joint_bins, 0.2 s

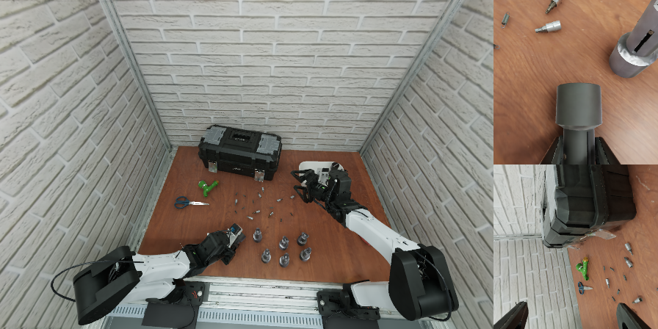R joints 13 80 47 10 -31 74, 385 -128 208, 65 67 -35, -21 -28 -94, 80. L joints -50 67 9 13 -7 -7, 183 113 21, 53 -46 -71, -65 -76 1, 24. Camera -93 37 870, 64 5 -77, 6 -100 -1

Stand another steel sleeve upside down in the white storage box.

132 126 123 136 129 138 219 128 108 138 87 128 128 0
